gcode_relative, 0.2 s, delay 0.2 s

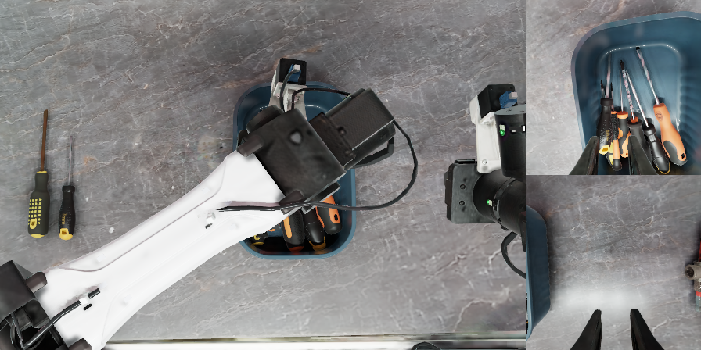R 256 -251 124, 33 6 -94, 3 -100 -5, 28. L 287 -12 113, 28 12 -95, -10 -98 -15, 28. Camera 159 -1 777, 16 0 -99, -1 -100 0

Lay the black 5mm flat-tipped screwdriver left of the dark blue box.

T1 G91 G1 X0.0 Y0.0 Z0.0 A0.0 B0.0 C0.0 S27.8
T2 G91 G1 X0.1 Y-0.8 Z-2.3 A0.1 B0.2 C-0.1 S28.4
